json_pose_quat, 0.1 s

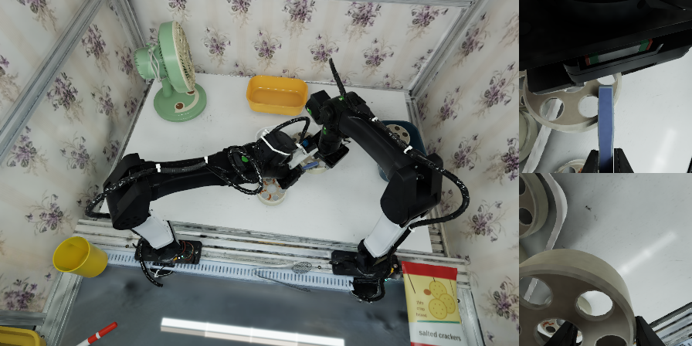R 271 -159 154, 3 -4 -100, -68 -73 1, 41. L 223 -84 177, 37 -66 -66, -87 -50 1, 10. Camera -196 8 894, 49 3 -87, 7 -100 0
{"right": {"position": [0.271, -0.159, 0.154], "rotation": [0.014, 0.930, -0.366, 0.021], "gripper": 0.041}, "left": {"position": [0.223, -0.084, 0.177], "rotation": [0.211, 0.789, -0.455, 0.355], "gripper": 0.010}}

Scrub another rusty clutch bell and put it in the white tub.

{"right": {"rotation": [0.015, 0.930, -0.366, 0.021], "gripper": 0.000}, "left": {"position": [0.212, -0.082, 0.165], "rotation": [0.203, 0.791, -0.468, 0.338], "gripper": 0.000}}
